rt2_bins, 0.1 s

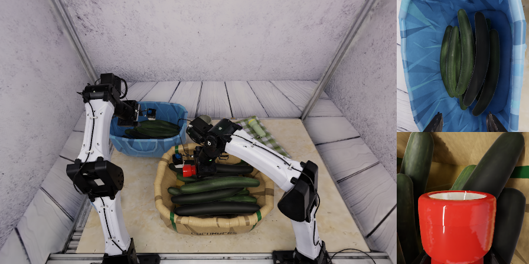R 281 55 185, 3 30 -95, 99 9 6, 48. L 487 302 262, 44 -25 -86, -88 9 -47, 39. Camera -70 61 803, 66 -1 -75, -3 -100 -1

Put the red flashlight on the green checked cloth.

0 128 128 128 128 128 128 116 128 128 128 128 128 128 140
